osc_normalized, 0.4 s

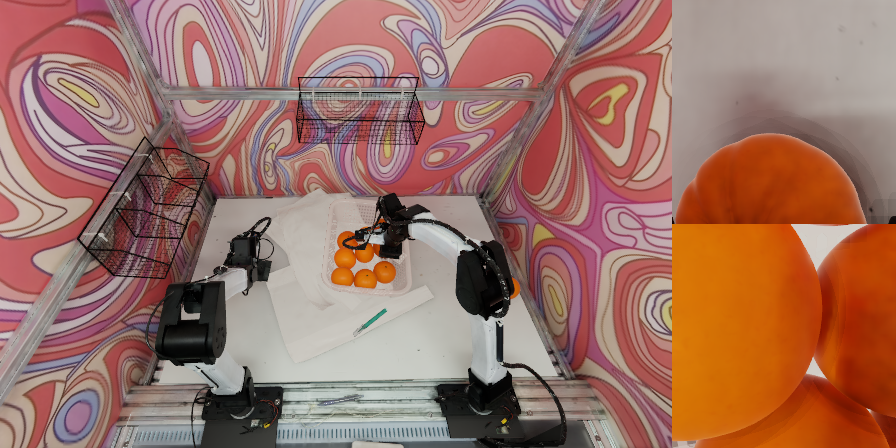R 441 -106 75, 29 10 -95, 95 -10 29, 67. L 393 354 43, 59 25 -76, -2 -94 -33, 89. Camera -119 65 881, 63 -1 -77, -1 -100 0

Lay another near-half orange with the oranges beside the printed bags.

[-0.193, -0.080, 0.518, 0.000, 0.007, -0.046, -0.28, -0.155, -0.394, 0.535, -0.014, 0.084, -0.372, -0.93]
